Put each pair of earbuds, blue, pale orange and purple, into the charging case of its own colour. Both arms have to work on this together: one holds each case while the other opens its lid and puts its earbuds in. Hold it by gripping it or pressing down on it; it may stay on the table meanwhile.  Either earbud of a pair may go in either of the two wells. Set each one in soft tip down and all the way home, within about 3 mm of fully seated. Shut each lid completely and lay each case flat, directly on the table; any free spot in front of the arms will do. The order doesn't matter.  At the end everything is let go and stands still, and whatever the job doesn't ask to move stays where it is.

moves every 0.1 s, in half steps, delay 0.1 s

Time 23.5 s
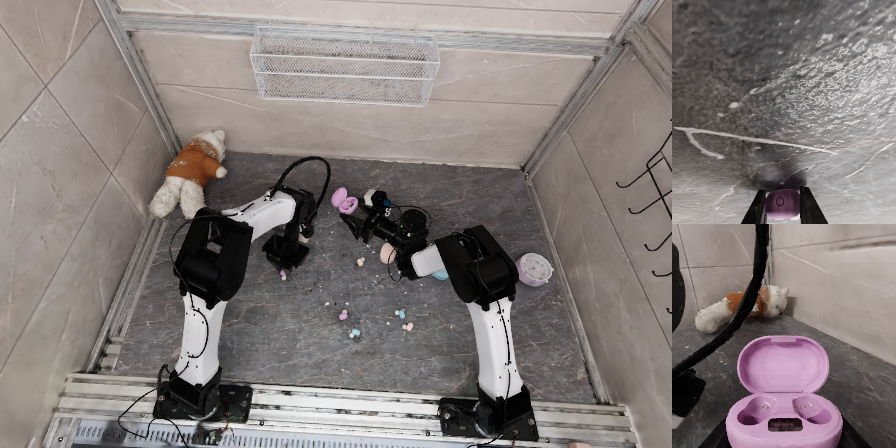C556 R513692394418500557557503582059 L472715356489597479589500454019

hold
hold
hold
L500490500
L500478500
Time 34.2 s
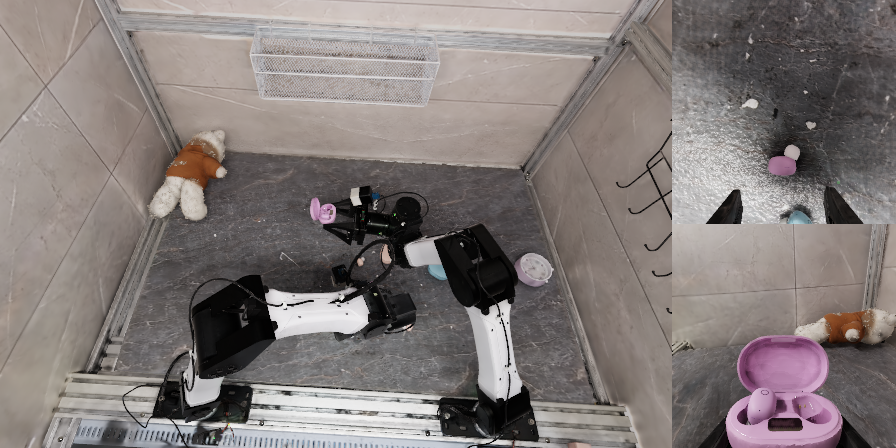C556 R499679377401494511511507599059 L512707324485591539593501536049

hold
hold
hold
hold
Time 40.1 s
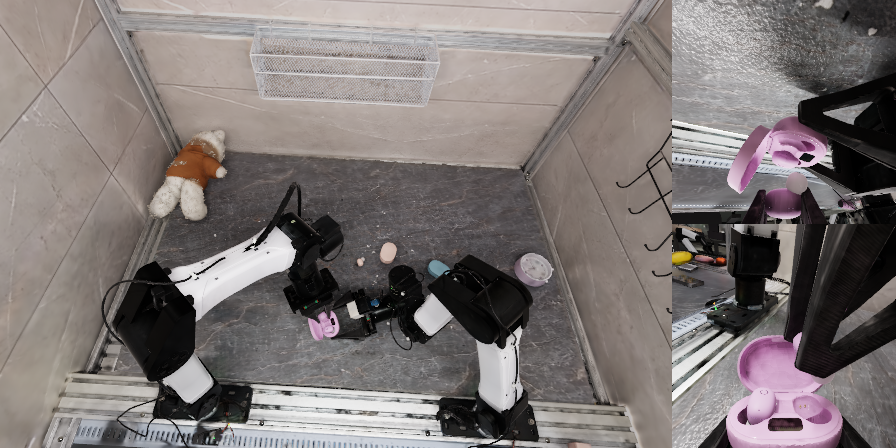C556 R501699316404511473472486595059 L499688316527591468588490546019

R507492488 L516496493496500492500
R504492492 L516496491496502492500
R502496496 L514496493496500494500
L510498493
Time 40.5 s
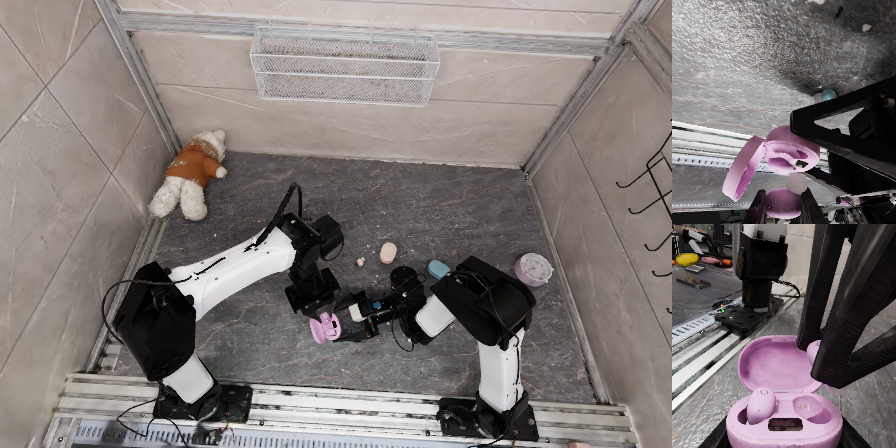C556 R502698314405511471470485594059 L500688316529590468588488546019

L508500496
L504500498
hold
hold
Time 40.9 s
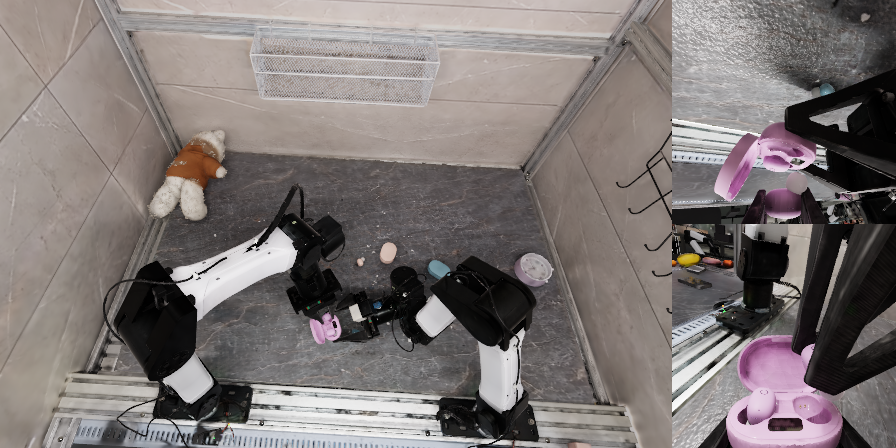C556 R502698314405511471469485594059 L501688315530589466588487546019

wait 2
L500508498
L500518496502502498500
L500528496
L500532496
L504524502
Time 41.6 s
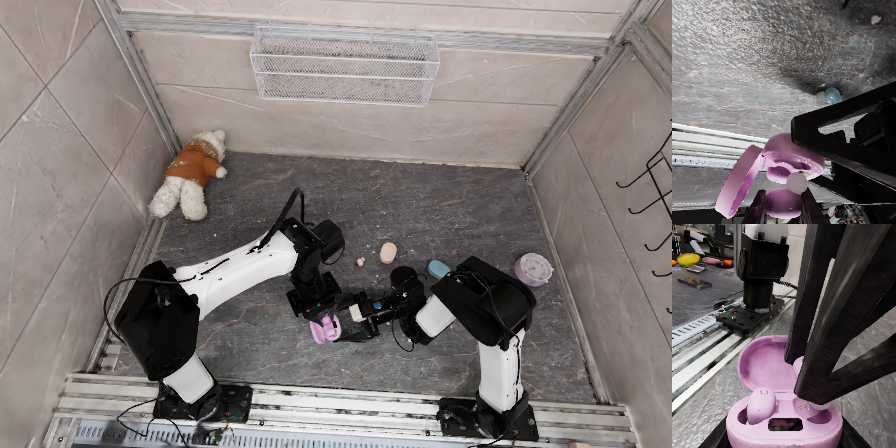C556 R502698314405511471469485594059 L501691315530589466588488546019

L506518504
L506512504
L504508502
L500506500
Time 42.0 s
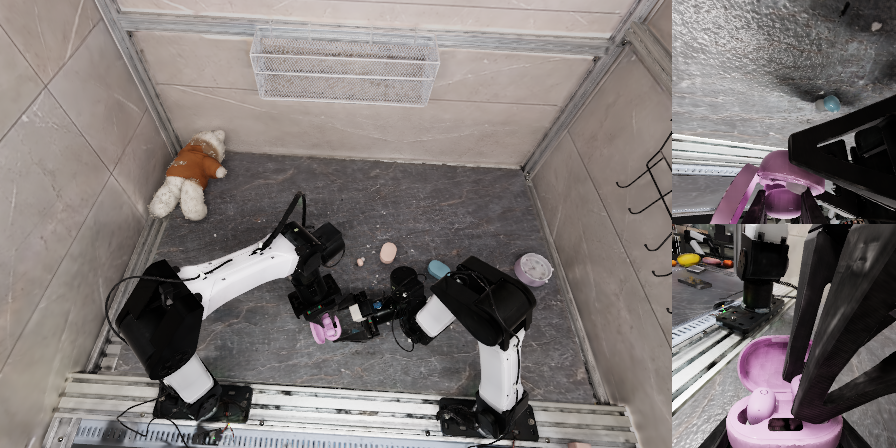C556 R502698314405511471469485594059 L501693315531589467588487545019

L498504498
L498504498
L498504498
hold
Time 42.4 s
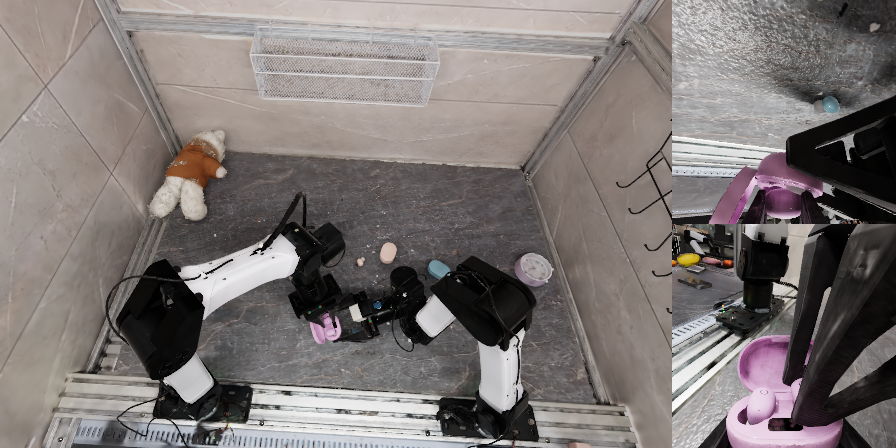C556 R502698314405511471469485594059 L501693315531589467588486545019

hold
hold
hold
L500500500500500500514
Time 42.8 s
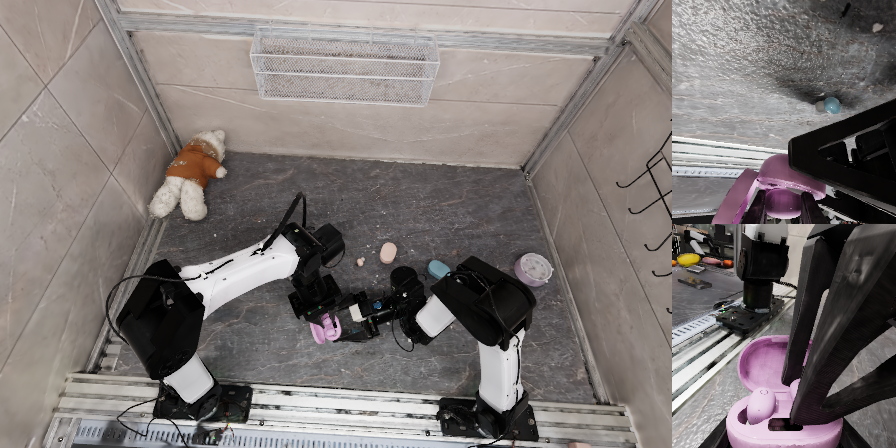C556 R502698314405511471469485594059 L501694315531589467588487545019

L500500500500500498509
hold
hold
hold
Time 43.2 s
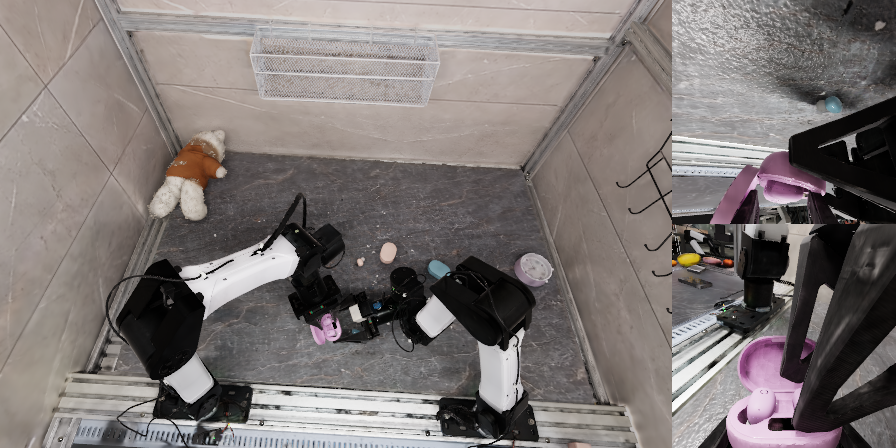C556 R502699314405511471469486594059 L501694315531589466588487545029

hold
L498488502
L496478504
L490454507
L484430509
R505492514498504500490 L477396515510504497531
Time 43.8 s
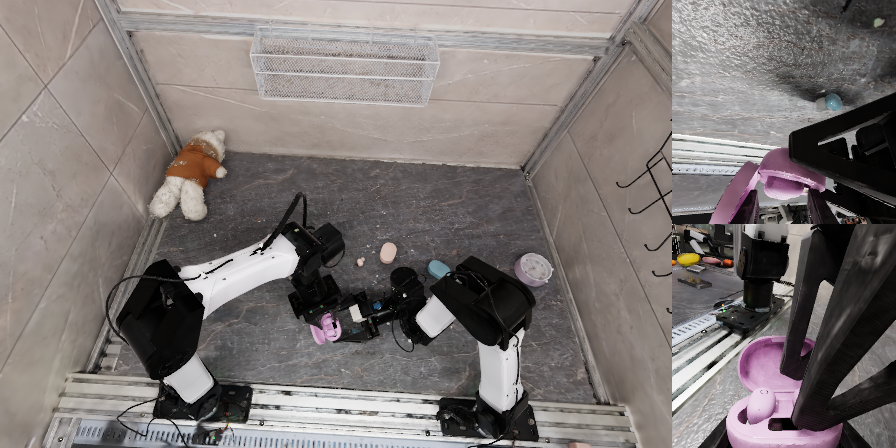C556 R502699314405511471470485594059 L501693315531589466588487545029

R509488526494508500490 L469376518516506495531
R521474551490518501490 L457362520528514494517
R532462574486526501490 L447360525538520496500
R543448588484530503490 L440412545550530501500
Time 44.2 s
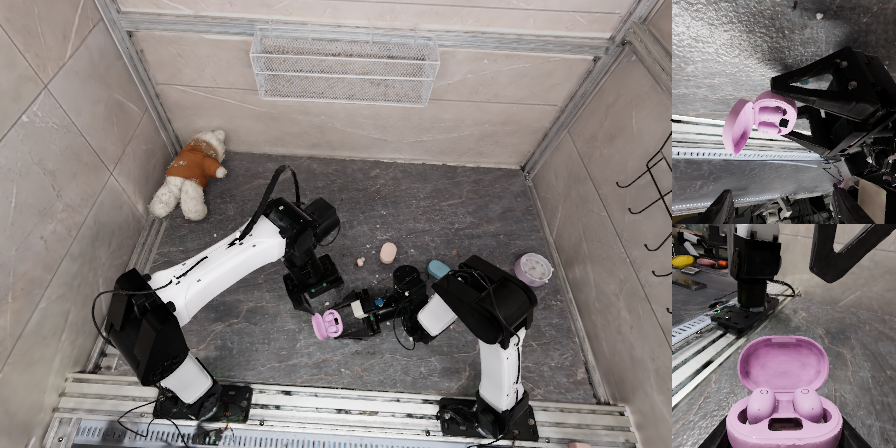C556 R504698317404510475474488596059 L500674320535590474589477540059

R545436592484532505490 L437462564558536505500
R540440578486526505490 L446534567553534511500
R536446564486522505490 L460578570547532513500
R524460543490514505490 L487590559537524510500
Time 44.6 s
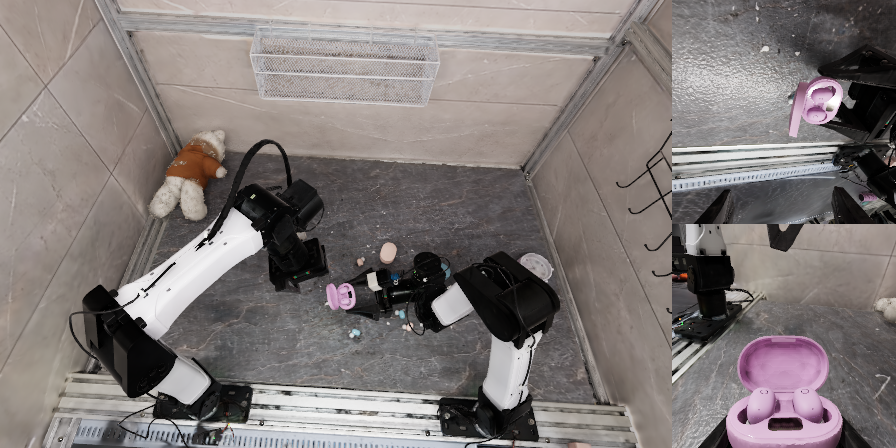C556 R511692330401508490490495599059 L493670327533594489593470520059

R516470527492510502490 L509578554532516502500
R507476514496504502490 L521550547526508499500
R503476510 L524536539520504497500
R503478510 L520516531516502497500
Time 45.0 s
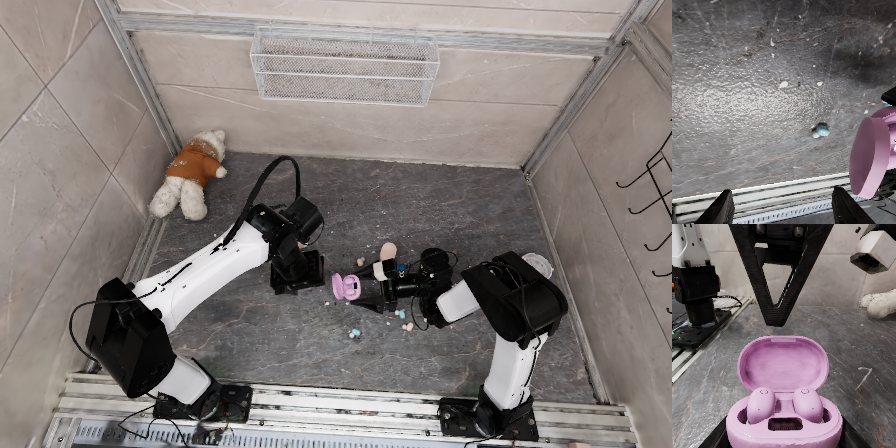C556 R514690334400507494494499600059 L491684331529596495595472510059

R503478510 L513506521514502499500
R503478510 L507498516510502499500
R502478508 L503498514508500502500
R502482506 L501498510506500502500
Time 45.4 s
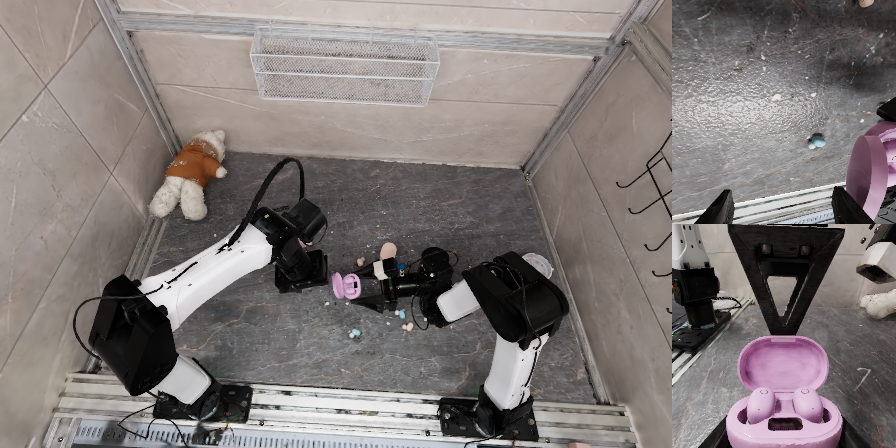C556 R514689334400506495495499600059 L493685333530595498595470508059

R500490504 L501498510506500502500
L500498508
L500498506
L502498504
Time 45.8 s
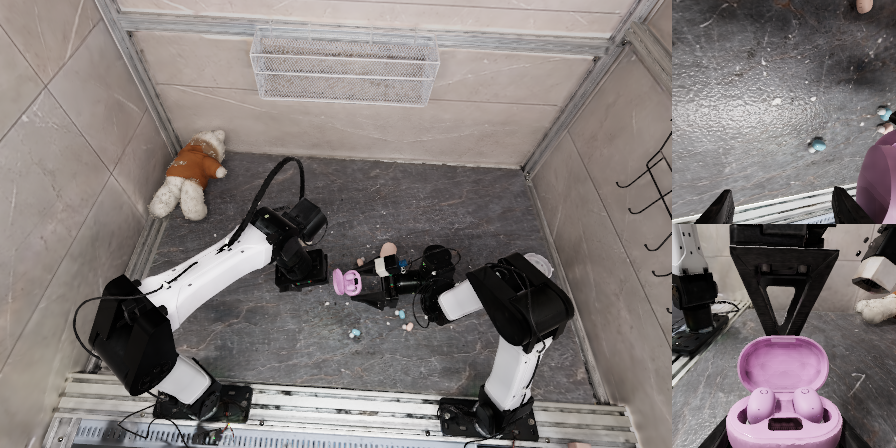C556 R514687335400506495495498600059 L493685334530596500595471508059

hold
hold
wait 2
L520496501502502496500
L538494502502502494500
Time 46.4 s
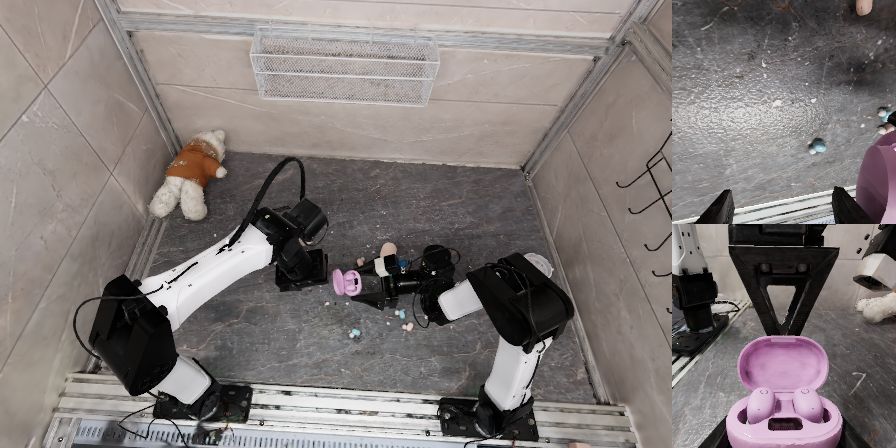C556 R514687335400506495495499600059 L493685334529596501595471507059

L558488505502502494500
L569482508502498494500
L563482511502496496500
L554486507500494496500
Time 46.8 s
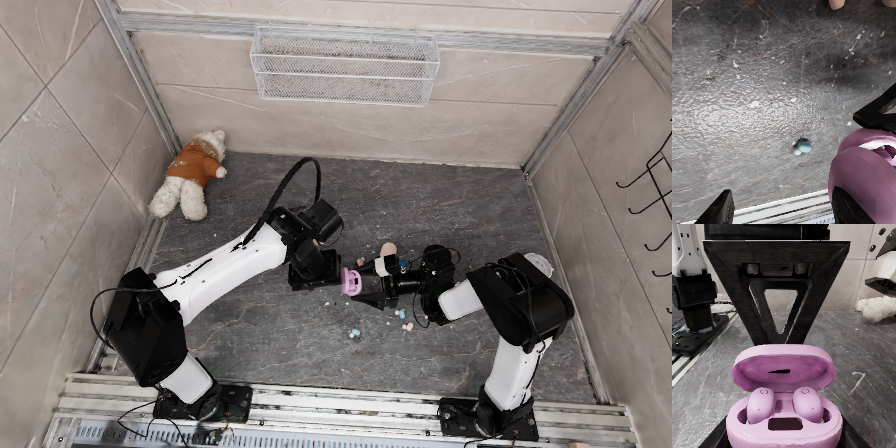C556 R514687335400506496496499600059 L501685334530595501595470503059

L538492504500494496500
L520496503498494496500
L508496502498494498500
L506494504498494498500
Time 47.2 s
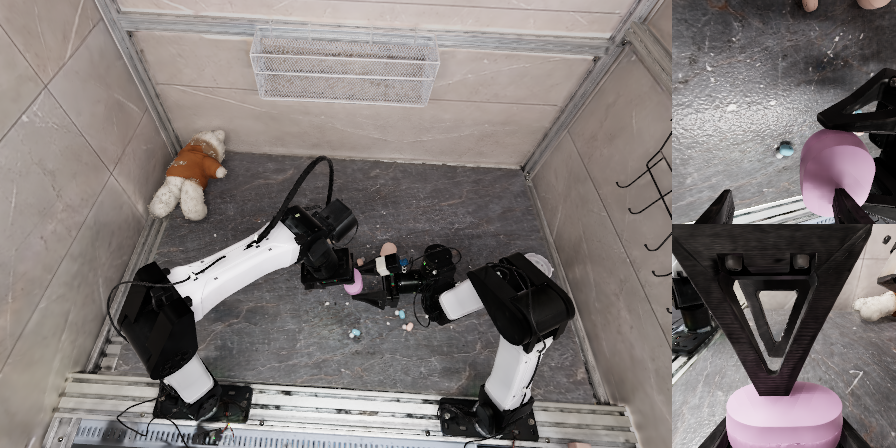C556 R515687336400506496496499600059 L507684334531595501595469503059

L520484505
L534474504
L538482502
L532494498
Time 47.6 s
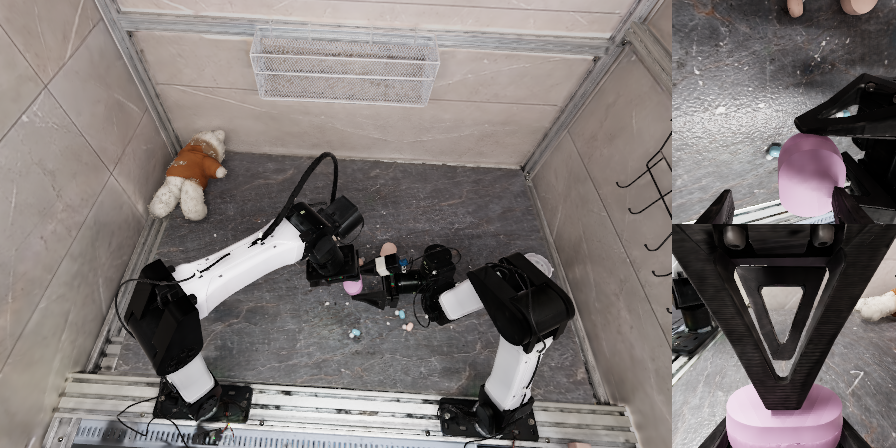C556 R514687336400506496496499600059 L511681336532595502595467503059

L516516497496494502500
L510528499496494502500
L504522500498494502500
L500518500
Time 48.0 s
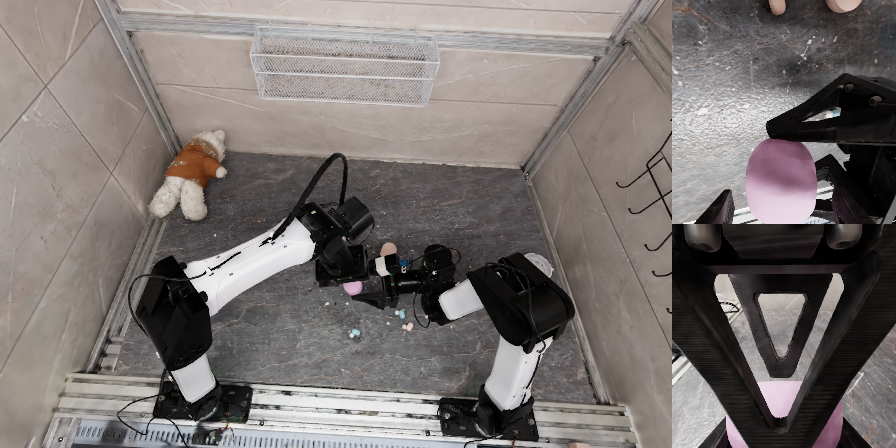C556 R514687336400506496496499600059 L515682335532595502595468504059

L498512498
L498510498
L496512498
L496510498
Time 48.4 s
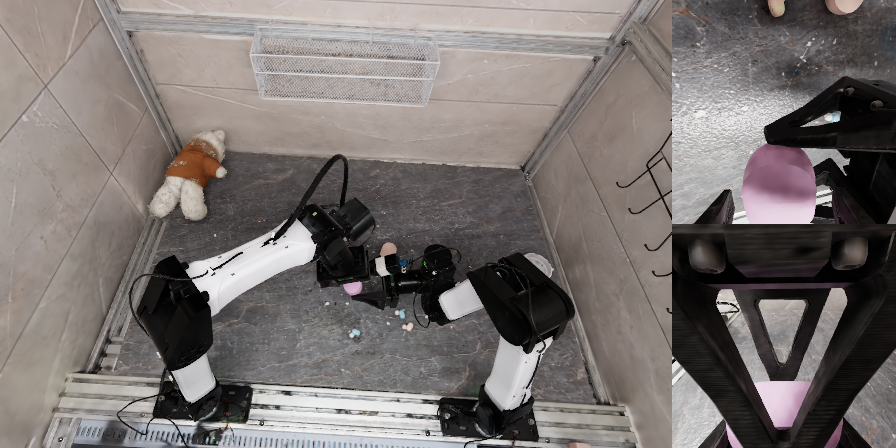C556 R514687336400506496496499600059 L515683336532595502594467504059

L496510498
L498506498
L498504498
hold
